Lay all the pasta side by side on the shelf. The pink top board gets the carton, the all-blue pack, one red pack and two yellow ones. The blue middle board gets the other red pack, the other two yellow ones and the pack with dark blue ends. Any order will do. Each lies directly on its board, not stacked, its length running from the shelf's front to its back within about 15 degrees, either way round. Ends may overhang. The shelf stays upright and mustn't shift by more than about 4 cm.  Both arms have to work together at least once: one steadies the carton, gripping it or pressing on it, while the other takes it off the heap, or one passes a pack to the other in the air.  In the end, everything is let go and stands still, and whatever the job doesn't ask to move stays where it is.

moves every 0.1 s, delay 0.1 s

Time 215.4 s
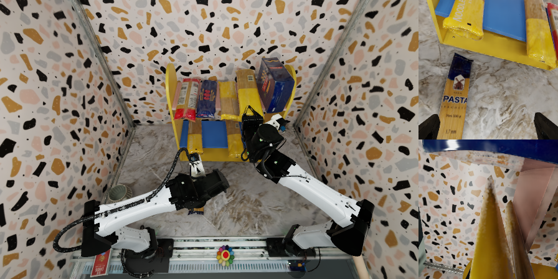C550 R539606378500491600511599509018 L503666335508560579595472512095

R514495511497507509490 L491541498489504508500
R515491505500506508490 L492539498489504507500
R514486499502506506490 L492543498489505508500
R513482497503506506490 L488552498487505510500
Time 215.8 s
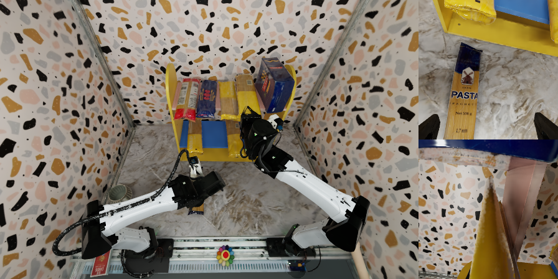C550 R539610382501497600508600503018 L500677336505567574597479512095

R513481497504506506490 L491543497489504509500
R514480497504506506490 L492542498489504508500
R513482497504506505490 L492542498489504508500
R512487498503506504490 L489546498488504509500
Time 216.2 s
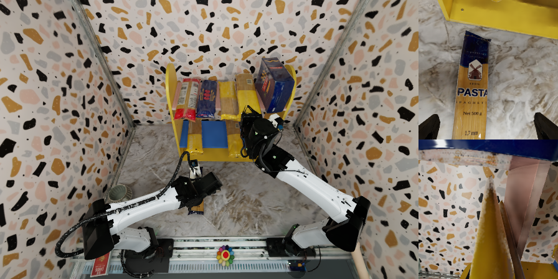C550 R540607381502496600506600504018 L497688336503573568598486511095

R509493499502504503490 L490542497489504509500
R506496499502503502490 L493532496491503506500
R502497499 L494528495492503505500
R501497499 L493526495492502505500
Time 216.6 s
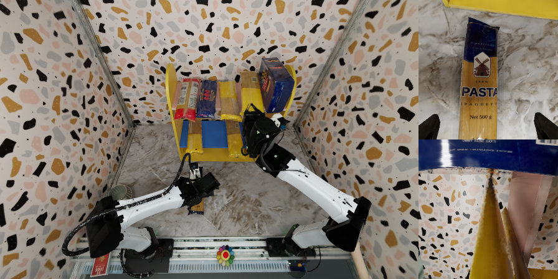C550 R542605381505495600504600505018 L495696337501577564599491509095

R501498499 L492527495492502506500
L491525494492502506500
L491524494493501506500
L491523494493501506500
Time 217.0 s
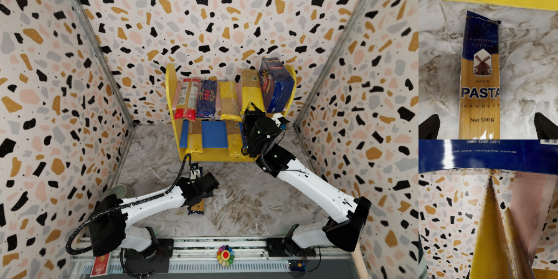C550 R542604381506493600503600507018 L494700337500579562599493508095

L491523494493501506500
R500502500 L490522494492501506500
R500502500 L491519493493501505500
R500502500 L492517493494501504500
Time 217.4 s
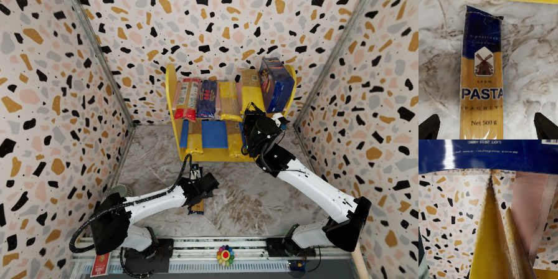C550 R542604381506493600502600507018 L494702338499580560600495508095

R500502500 L492515492494500504500
R500503500 L492515492494500504500
R500502500 L492514492494500504500
R500502500 L492514492494500504500
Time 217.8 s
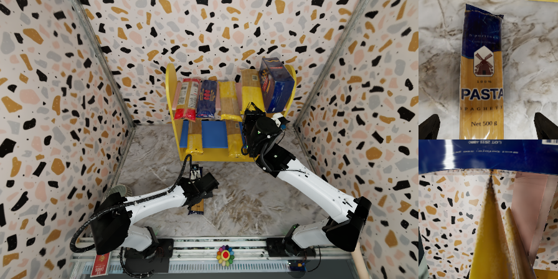C550 R542604381506493600503600507018 L494703337500580560600495507095

R500502500 L492512493495500504500
R500502500 L493509494496500503500
R500502500 L495504496498500502500
R500502500 L497502498
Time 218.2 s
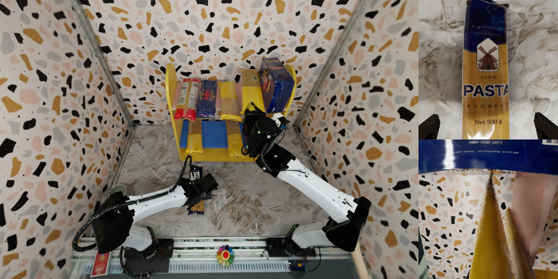C550 R542604381506493600503600507018 L492706336498582556600498507095

R500502500 L498500499
R500502500
R501502500
R501502500
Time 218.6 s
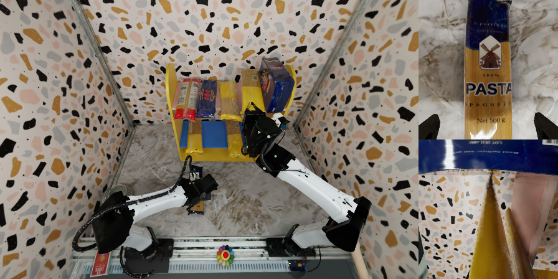C550 R542604381506493600503600507018 L492706335497583556600499507095

R500502500
hold
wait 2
R504510509497497500490 L500509504
R507519517495493500490 L500519507500501500500
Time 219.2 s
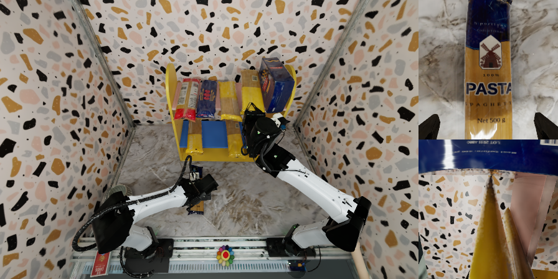C550 R542605381506493600503600506018 L492706335497583556600499507095

R507526520493492500490 L501528510
R505530518492492500490 L505532512
R500526511494493501490 L509527512502502497500
R496521507495493502490 L511521513503502496500
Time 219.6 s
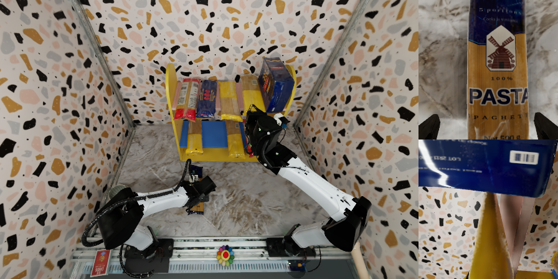C550 R546614387503500600505600499018 L489717336493584554600503507095

R495511503498494502490 L511517512503502495500
R494503501499495503490 L511515511503501496500
R495503500499495502490 L509511509502501496500
R495502500499495502540 L509507507502501497500
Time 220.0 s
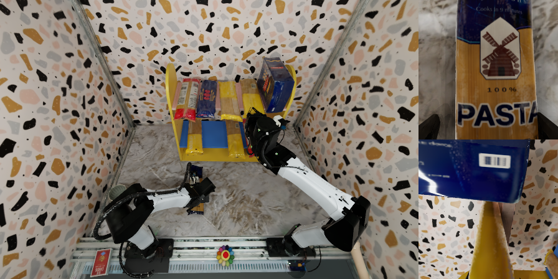C550 R546616388502502600504600498018 L490723338495584555600502506095

R495503500499495501540 L507504505502501497500
R494504500498495501540 L505506503
R492517503494496497539 L503507502
R491521505493497496532 L501508502
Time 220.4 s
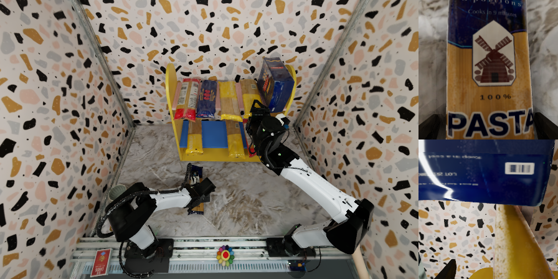C550 R547610387500496600499600504080 L491723340497582556600500506095

R493521505493498496514 L499510501498500501500
R495521505493499495500 L499510500
R496520505494500495500 L498509498497500502500
R497519505495500496500 L498509497497501502460
